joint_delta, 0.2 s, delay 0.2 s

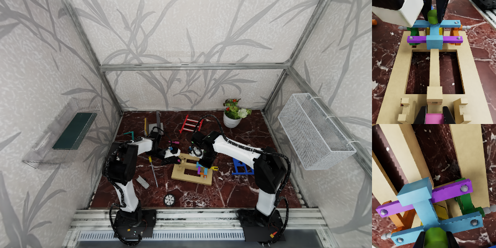R joints 44 108 84 -67 0 -16, 247 -59 90, 0 -1 -100, 87 -50 0, 20. L joints -11 108 58 -39 60 88, 276 101 72, -16 -85 -50, -98 18 0, 16. Camera -119 46 888, 64 1 -77, 0 -100 -1

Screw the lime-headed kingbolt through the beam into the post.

R498500493508497936488 L500500500500500500493
